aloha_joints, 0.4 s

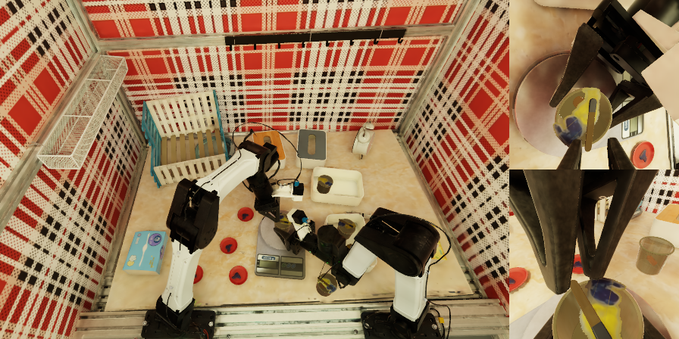R joints 47 112 22 77 -1 0, 280 2 73, 65 73 -22, 74 -67 -1, 52. L joints -32 122 106 -80 30 61, 287 27 122, -35 -39 -85, -94 8 34, 20. Camera -128 67 885, 62 3 -79, 1 -100 -3
[-0.551, 2.134, 1.851, -1.403, 0.529, 1.073, 0.24, 0.823, 1.947, 0.382, 1.339, -0.025, -0.004, 0.61]

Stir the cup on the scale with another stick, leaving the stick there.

[-0.553, 2.083, 1.855, -1.414, 0.526, 1.070, 0.24, 0.823, 1.947, 0.382, 1.333, -0.025, -0.004, 0.77]
